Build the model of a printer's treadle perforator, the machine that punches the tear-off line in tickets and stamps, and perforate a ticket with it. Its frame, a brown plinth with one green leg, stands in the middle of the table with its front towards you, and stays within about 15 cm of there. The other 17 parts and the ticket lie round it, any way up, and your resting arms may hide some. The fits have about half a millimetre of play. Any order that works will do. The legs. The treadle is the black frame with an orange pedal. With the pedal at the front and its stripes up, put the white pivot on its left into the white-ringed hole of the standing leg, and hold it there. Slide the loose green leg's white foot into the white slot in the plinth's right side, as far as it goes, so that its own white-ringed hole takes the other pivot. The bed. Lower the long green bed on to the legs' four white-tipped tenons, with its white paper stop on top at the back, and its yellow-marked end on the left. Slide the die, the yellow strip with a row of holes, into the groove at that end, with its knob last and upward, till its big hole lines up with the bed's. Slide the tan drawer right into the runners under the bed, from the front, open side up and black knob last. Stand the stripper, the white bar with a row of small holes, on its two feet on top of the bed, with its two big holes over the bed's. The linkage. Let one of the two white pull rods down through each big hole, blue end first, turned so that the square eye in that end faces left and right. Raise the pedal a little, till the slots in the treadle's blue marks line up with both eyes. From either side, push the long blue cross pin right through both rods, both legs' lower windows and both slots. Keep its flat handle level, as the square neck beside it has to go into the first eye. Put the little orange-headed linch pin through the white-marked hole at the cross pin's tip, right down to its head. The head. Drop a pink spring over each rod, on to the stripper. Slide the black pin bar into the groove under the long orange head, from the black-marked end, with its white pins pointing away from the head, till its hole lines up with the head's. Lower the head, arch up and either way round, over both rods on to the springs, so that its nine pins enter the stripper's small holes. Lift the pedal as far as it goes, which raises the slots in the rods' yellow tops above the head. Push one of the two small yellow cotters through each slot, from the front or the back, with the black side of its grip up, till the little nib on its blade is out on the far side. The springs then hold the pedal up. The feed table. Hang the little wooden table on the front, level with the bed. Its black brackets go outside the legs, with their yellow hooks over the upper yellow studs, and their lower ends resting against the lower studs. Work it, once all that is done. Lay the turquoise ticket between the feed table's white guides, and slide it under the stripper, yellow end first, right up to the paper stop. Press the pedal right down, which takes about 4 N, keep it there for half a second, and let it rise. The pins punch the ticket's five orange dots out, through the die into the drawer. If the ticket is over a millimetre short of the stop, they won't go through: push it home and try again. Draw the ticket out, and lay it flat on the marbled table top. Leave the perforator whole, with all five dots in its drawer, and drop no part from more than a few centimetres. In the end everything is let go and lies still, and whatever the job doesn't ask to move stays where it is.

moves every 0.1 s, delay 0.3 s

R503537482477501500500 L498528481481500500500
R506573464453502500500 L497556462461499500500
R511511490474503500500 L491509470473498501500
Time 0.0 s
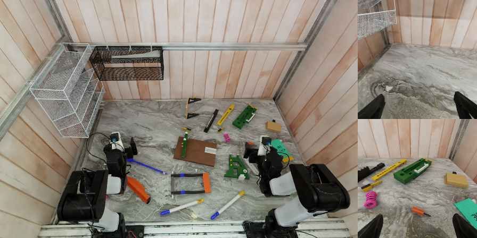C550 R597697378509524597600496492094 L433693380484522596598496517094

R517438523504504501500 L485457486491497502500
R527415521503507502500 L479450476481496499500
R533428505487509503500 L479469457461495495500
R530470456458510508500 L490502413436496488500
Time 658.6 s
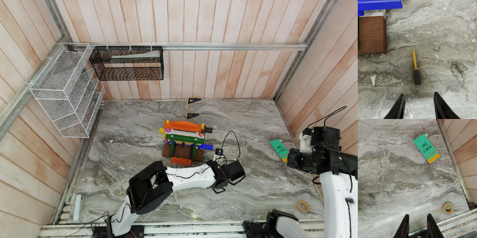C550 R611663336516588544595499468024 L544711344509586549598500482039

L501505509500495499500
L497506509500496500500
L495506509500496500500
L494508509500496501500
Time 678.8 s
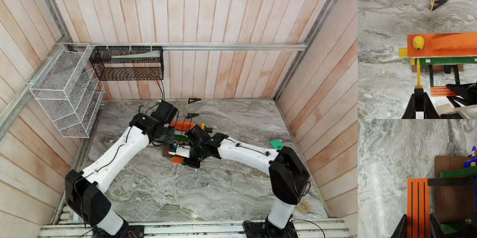C550 R506698354452587514516493598029 L487667368507588547599501485011

L502501506
L501501505
L501502503
L501503502
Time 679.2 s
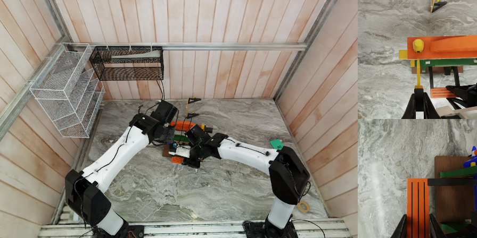C550 R506698354452587514516493598029 L487667369507587549599500484011

L501503501
hold
hold
hold
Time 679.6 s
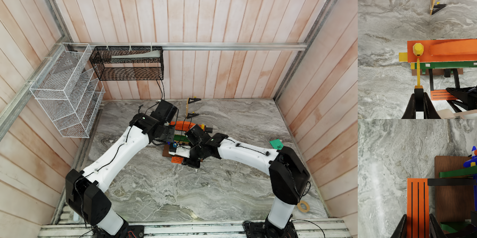C550 R506698354452587514516493598029 L487667370508587550599500484011

hold
L500500500
L500500502
L500500503
L501499503
L501499503
L501499504
L501499506
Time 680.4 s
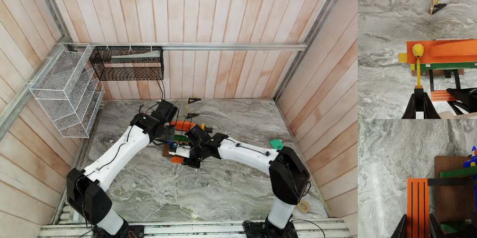C550 R506698354452587514516493598029 L487667371507587549599501484011

L501499507
L501499507
L502499507
L501499505
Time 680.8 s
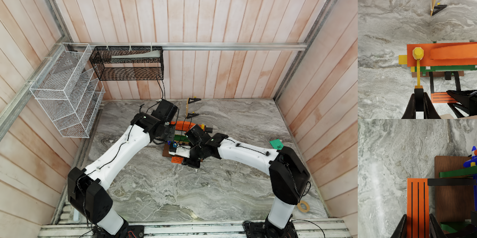C550 R506698354452587514516493598029 L487667372507586550599501484011

L501499503
hold
hold
L501499503
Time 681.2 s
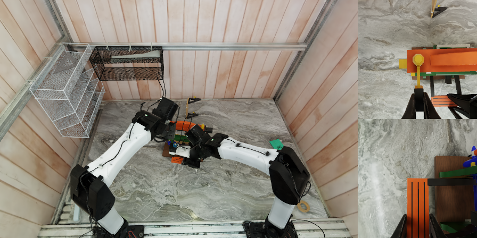C550 R506698354452587514516493598029 L488667374507586550599501484011

L501499505498501500491
L501499507
L502499509
L501499507
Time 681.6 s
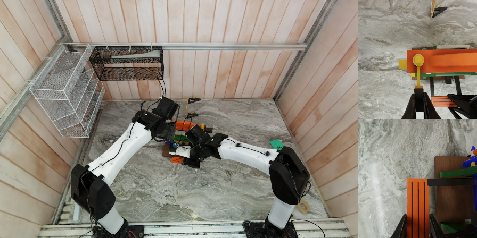C550 R506698354452587514516493598029 L488667374507587550599501484011

L501499507499500499491
L501499505
L500499502
hold
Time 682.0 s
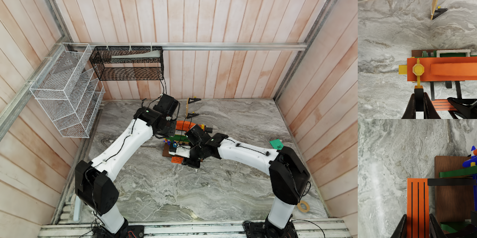C550 R506698354452587514516493598029 L488667377507587549599501484011

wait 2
L500499499499500500514
L500499499499500500512
L500499499500500500510
L501498498
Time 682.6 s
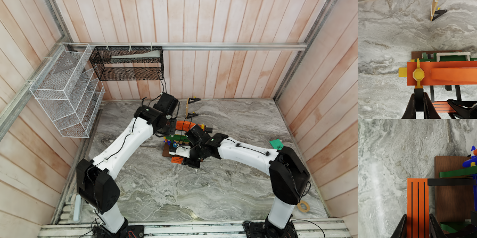C550 R506698354452587514516493598029 L489667378507587549599500484011

L501498498
L501498498
L501498498
L501498498
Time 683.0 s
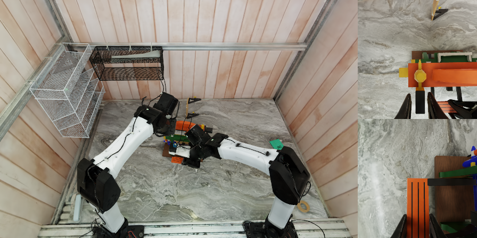C550 R506698354452587514516493598029 L488668379507587548599501484022

L500498498
L500498499
L500498499
L500498499
L499498499
hold
R499503499500501500490
R499506498
R499508497
R499508498
R500507498
R500506498
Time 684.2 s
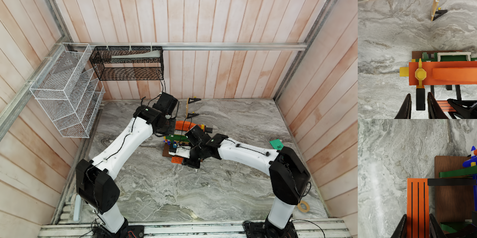C550 R506699354452587515516492598029 L488667378507587549599500484022

R500506498
R500506498
R500506498
R500505498
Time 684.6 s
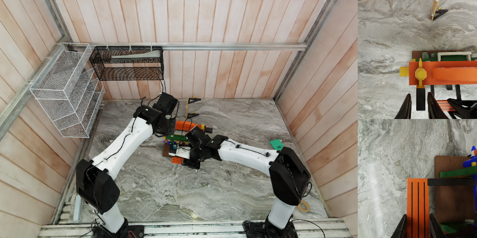C550 R506699354452586516516491598029 L488667378507587549599500484022

R500505498
R500505498
R500505498
R500505498
R500505498
R500505498
R500505498
R500504498
R500504498
R501504499 L500493496
R501503500 L500484491
R501503500498500499514 L499477487
R500503499 L499470483
R501502498498498499514 L498475486
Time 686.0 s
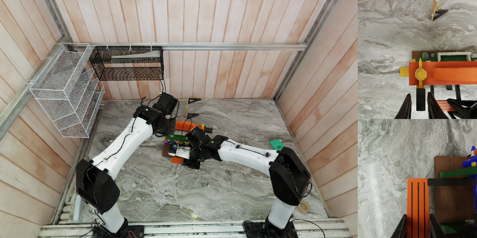C550 R506699354452586516517491598029 L488667378507587548599501484022

R500495501501497500500 L496483489
R504482502504496501500 L495491493
R509471502505495501500 L496495495
R514465501505495500500 L497494497
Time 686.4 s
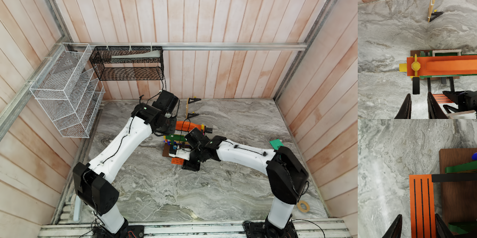C550 R507702352454588512520497598044 L489661375509587549599500483022

R518460498505495499500 L498493497
R525462490503495496500 L498494498
R533467482500495492500 L499496498
R542465474498495490500
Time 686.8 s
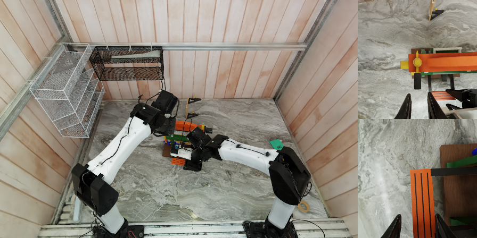C550 R510700351455589510522500598045 L488661374508587548599500483022

R545458476500496491500
R532435484509487505500
R517417490517478519500
R503394516534474534495
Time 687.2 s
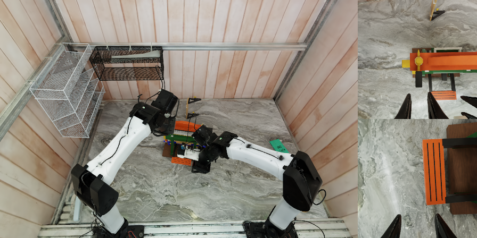C550 R520694344463593503523506597045 L488660374507587548599501484022

R494379538547473544495
R492386561554477542495
R491398573557480537500
R495420578554484527500
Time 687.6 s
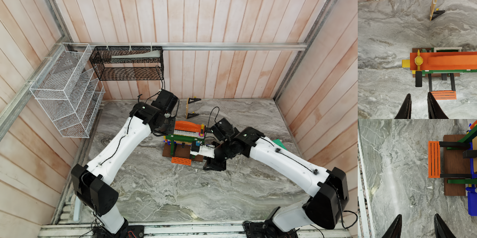C550 R529675342449586508516500599042 L488660374507587548599501485022

R500434580551489519500
R501442575551489514500
R500442568552488512500
R498432560561484511500
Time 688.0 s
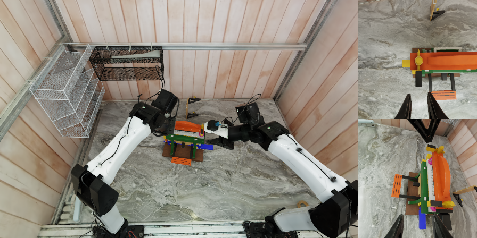C550 R531657362425559529513470595039 L488660374507587548599501485022

R497424556569481510500
R502431562572484506495
R509441568572487503495
R515462571568491500500
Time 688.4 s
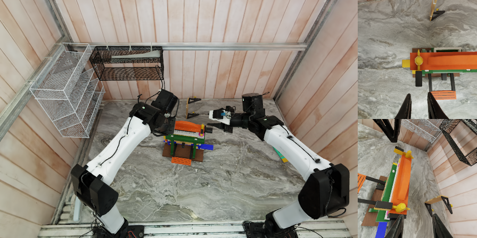C550 R533654383417540539513445583039 L488660374507587549599501485022

R518477570564494499500
R515492562558495497500
R511501557554495496500
R506513551547496495500
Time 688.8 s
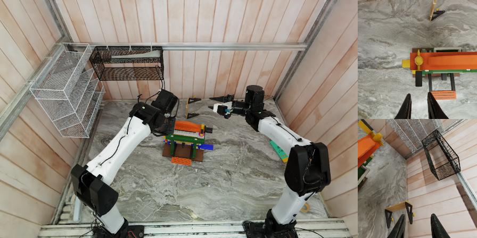C550 R537653405412518543509416553034 L488660374507587549599501485022

R503524548541497494500
R499528540534499494495
R496528535530501495495
R496514528529502496500
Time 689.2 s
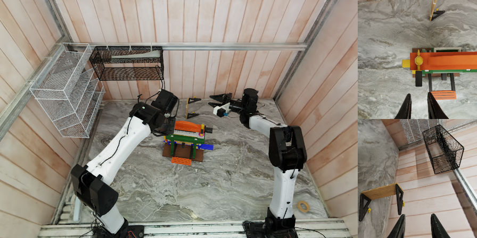C550 R540670424410508542506405530034 L488660374507587549599501485022

R495501525530502496500
R498483519528503497500
R499470515527503497500
R499464511524503498500
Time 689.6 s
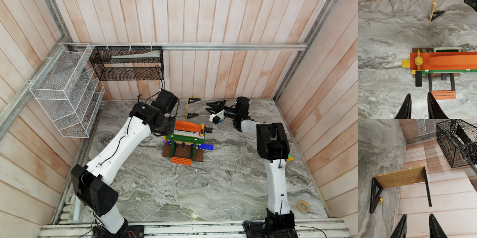C550 R539691433409507542503403523030 L488660374507587549599501485022

R500465510523503498500
R500467510521503498500
R500468509520503498500
R499472508518502498500
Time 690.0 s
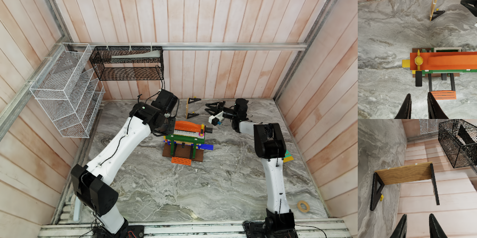C550 R539693435409506542502402518030 L488660374507587549599501485022

R499480505513501498500
R499487502508501499500
R499494500504500499500
R499497499
